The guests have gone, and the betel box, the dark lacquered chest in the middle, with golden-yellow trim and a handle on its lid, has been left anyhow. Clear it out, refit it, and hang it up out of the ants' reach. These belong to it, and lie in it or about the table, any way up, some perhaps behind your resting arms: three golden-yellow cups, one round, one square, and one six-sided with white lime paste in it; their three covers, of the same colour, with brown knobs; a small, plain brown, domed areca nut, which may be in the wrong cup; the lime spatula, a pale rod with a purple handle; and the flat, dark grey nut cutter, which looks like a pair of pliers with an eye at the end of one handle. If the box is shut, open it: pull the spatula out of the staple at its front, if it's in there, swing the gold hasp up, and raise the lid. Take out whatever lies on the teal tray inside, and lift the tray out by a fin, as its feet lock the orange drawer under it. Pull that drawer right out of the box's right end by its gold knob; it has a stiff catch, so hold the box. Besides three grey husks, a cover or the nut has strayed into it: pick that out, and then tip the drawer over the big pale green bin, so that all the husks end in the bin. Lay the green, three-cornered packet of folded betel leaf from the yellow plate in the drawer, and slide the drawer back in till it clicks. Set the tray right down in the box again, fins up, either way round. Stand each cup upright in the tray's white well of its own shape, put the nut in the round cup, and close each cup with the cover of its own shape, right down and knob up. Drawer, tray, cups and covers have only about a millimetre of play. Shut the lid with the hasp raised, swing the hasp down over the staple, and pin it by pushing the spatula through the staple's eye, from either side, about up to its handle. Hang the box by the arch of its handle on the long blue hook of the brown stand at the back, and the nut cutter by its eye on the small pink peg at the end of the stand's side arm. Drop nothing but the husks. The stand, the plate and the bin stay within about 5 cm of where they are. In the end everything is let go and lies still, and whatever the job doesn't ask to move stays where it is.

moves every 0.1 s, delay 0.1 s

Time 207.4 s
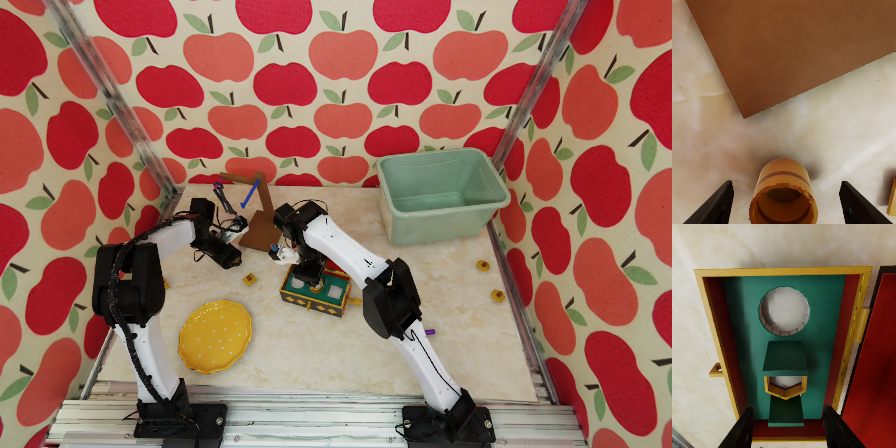C553 R484697355504600499530500595050 L417716384518596523578501437064

R532484504509496495500 L501491496499503499460
R539476506511495496500 L503483491499505499461
R541474508512496497500 L504477488499507499461
R544480508510497498500 L504473478500511499461
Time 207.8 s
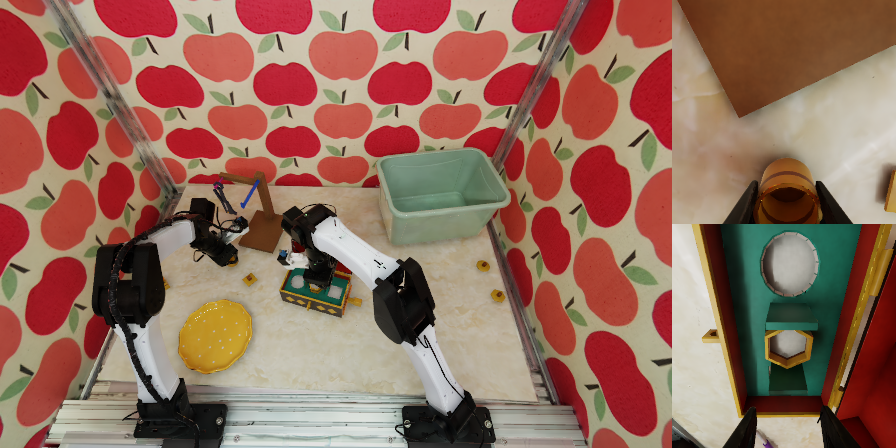C553 R493694352509600501526496596046 L417716382519596521576500435039

R544488506508497499500 L504470472502516499490
R541494505506497500500 L504471469504517499490
R541498505505497500500 L508475470503517500490
R540499506504497500500 L511480473503516500490
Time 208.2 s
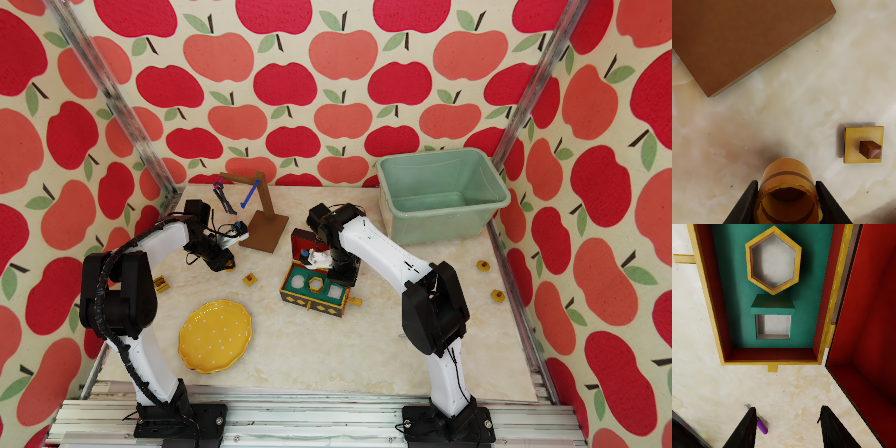C553 R508691351510599504524494597046 L418710374522596519567499425039

R542500506503498500500 L515481475502517500490
R531500506503498500500 L512485481502513499490
R532500504503498499500 L519484485502513499490
R534501502502498499500 L524484485502514499490
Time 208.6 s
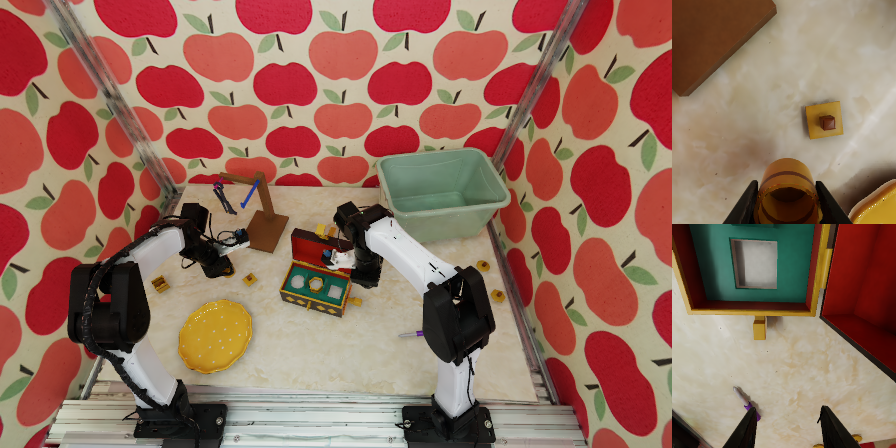C553 R521691351511599503525494597046 L421706368524596517556500417039

R542502500 L529483484502515499490
R536500502 L525484486502512499490
R536500503502498498500 L527484488502512499490
R536501503501497497500 L530484489501513499490
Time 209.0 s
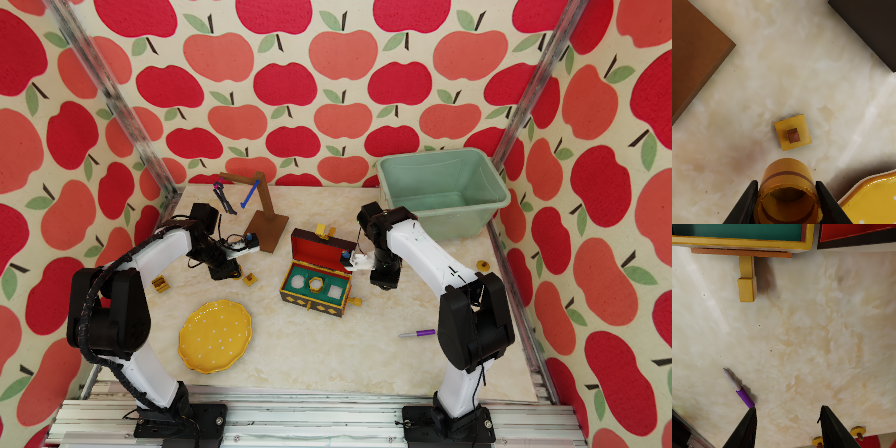C553 R534691350511599503525495597046 L429703364526595514543502410039

R543503500500497495500 L536483489501515499490
R537503501501498495500 L530483492502512499490
R539502502501497494500 L531479496504512498490
R540501503502497493500 L533478497504513498490
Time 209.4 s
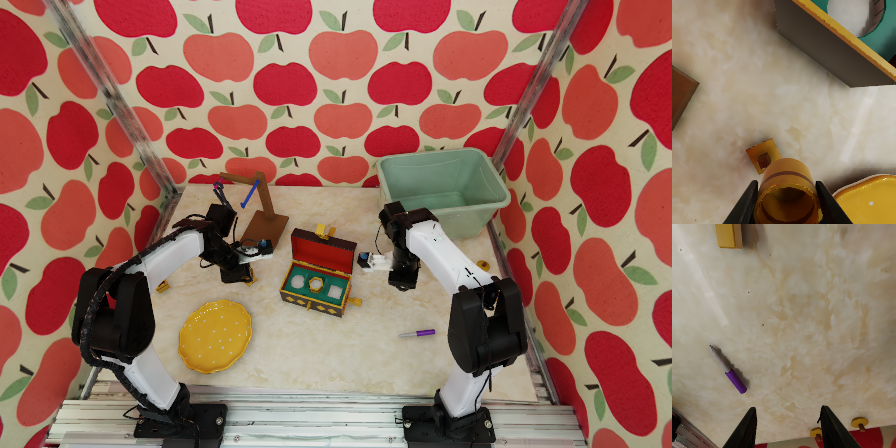C553 R545692349513599501524496597046 L439703360528596509530500405039

R547502503501497492500 L538475497504515498490
R539501502501498493500 L532478498504512498490
R539501503501497493500 L531481498503512498490
R541502503501496492500 L532483497502513498490
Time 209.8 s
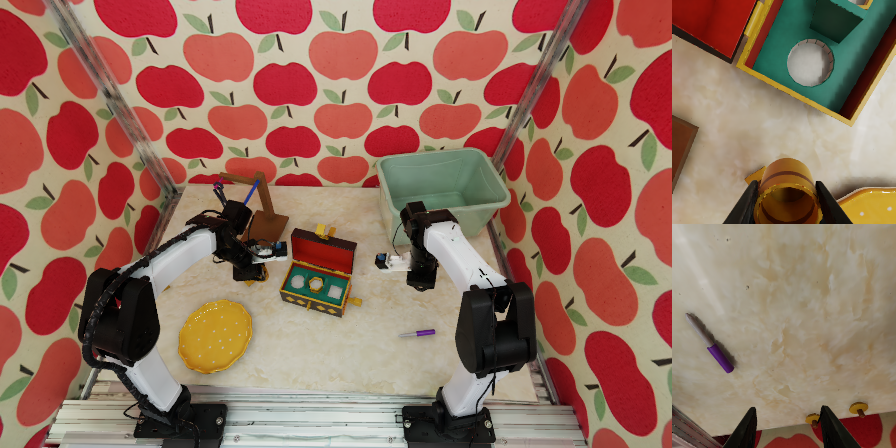C553 R555693349516599500524496597046 L449698359530595508517503402039

R547503502501496491500 L539482498503515498490
R539501502501497492500 L532487499502512498490
R537502503501496493500 L533490499502511498490
R537503504501496494500 L534489502504511498490
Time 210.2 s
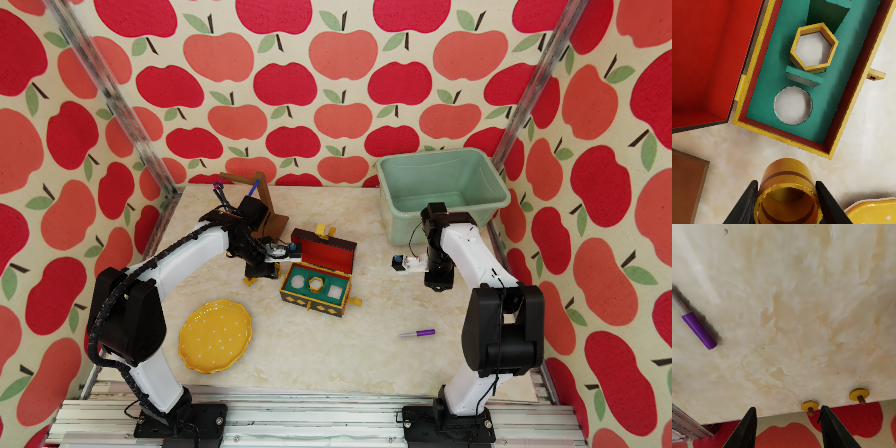C553 R568694350520598500522496597046 L460694358532594507502506400039

R543505503501497494500 L541485507506513497490
R537504502500498494500 L534486506505511497490
R537506503500498495500 L522495503502507498490
R539509504500497496500 L510504498499504500490
